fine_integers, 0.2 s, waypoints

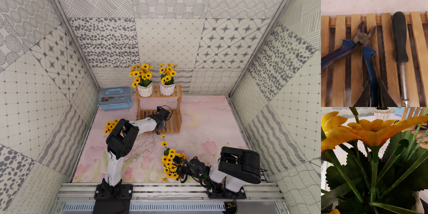R 132 -11 42, 38 83 -42, 91 -41 1, 89. L 425 61 39, 57 -2 -82, -3 -100 0, 14. Camera -108 57 884, 63 -1 -78, 0 -100 0
13241,-1053,4185,-18823,-12223,-12127,8928,42490,6136,3884,29891,-497,9380,1435

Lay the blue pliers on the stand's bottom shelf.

13301,-983,4171,-18829,-12226,-12122,9416,42527,6318,4160,29901,-505,9402,3228
